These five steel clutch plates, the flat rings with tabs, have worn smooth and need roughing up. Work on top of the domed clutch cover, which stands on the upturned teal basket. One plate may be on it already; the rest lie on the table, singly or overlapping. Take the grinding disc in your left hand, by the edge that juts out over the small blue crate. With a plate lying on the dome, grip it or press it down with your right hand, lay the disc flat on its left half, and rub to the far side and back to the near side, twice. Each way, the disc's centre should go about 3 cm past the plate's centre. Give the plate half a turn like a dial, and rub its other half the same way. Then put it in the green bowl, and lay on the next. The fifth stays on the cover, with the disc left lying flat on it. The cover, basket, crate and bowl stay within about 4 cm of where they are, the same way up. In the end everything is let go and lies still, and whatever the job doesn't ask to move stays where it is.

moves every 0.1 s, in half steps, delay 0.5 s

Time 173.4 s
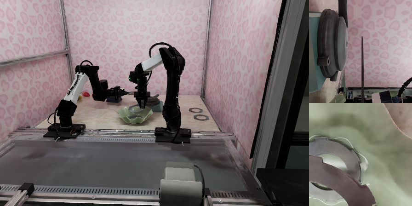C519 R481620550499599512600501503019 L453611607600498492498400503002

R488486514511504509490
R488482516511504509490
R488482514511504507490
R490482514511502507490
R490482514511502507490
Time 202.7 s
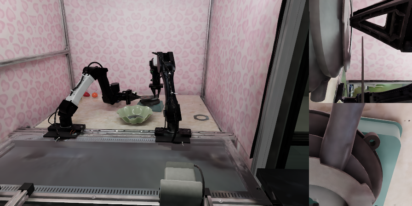C519 R504618602502600502600498492019 L476615592598498482499400503002

R496520487493502498490
R496520487493500498490
R496520487493500498490
R496520487493500498490 L500504500
R496520487493500498490 L500504500
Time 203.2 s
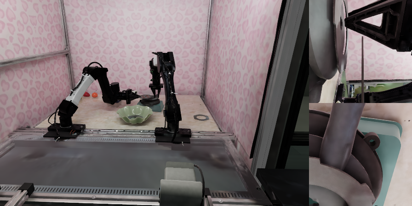C519 R504619602502600502600498492019 L476614592598497482497400501002

R496520487493500498490
R498504492493500498490 L473494513499500503499
R499490498493500498490 L448486527495502504499
R500490500494500500490 L454486521495502504499
R498480501496496499490 L439488532497498503499
R499470503498490501490 L434494531
R497468505500488500490 L444500522495500504499
R497466511503476501490 L436502529494498502499
R497466516503464501490 L432502532496496501499
R497470516503464501490 L442502522
R495476518503458501490 L462506514
R497480516503452501490 L484508501
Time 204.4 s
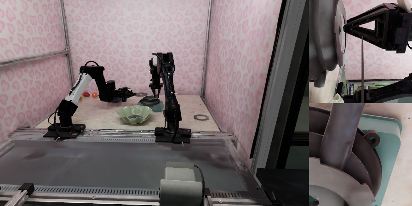C519 R504618602503600498600497494019 L466611599598498483498400501002

R493482519503446501490 L496510495
R492482521504442501490 L499510496
R490482522504440501490 L499512496
R488482523504438501490 L499512498
R486482521504436501490 L499512498
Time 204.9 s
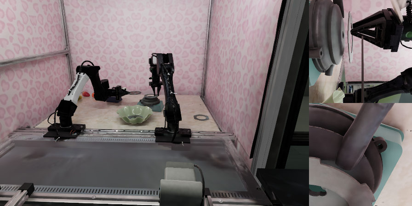C519 R503615604503600498599497513019 L455610605599497486498400501002

R483482520503436501490 L499510498
R480482517503436501490 L500510500
R480482517503436501490 L500510500
R481482512504438501490 L500510500
R479482513504438501490 L500510500
